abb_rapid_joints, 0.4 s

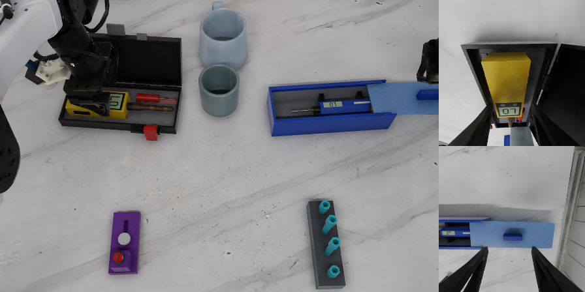R joints -10 117 101 -56 -6 -13, 463 -372 115, 32 4 -95, 7 -100 -2, 68. L joints -9 139 124 -72 7 -94, 474 211 43, 1 -13 -99, 100 -8 3, 61. Camera 10 -4 703, 47 1 -88, 0 -100 -1
T_ROB_R: MoveAbsJ [-10.2,116.7,101.0,-55.7,-5.6,-12.8], vmax, fine, tool0;
T_ROB_R: g_MoveTo 68.1;
T_ROB_L: MoveAbsJ [-9.1,139.1,124.1,-72.5,7.0,-94.2], vmax, fine, tool0;
T_ROB_L: g_MoveTo 60.7;

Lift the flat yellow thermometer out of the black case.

T_ROB_R: g_MoveTo 67.7;
T_ROB_L: MoveAbsJ [-9.1,139.2,121.4,-70.5,7.3,-94.2], vmax, fine, tool0;
T_ROB_L: g_MoveTo 59.6;
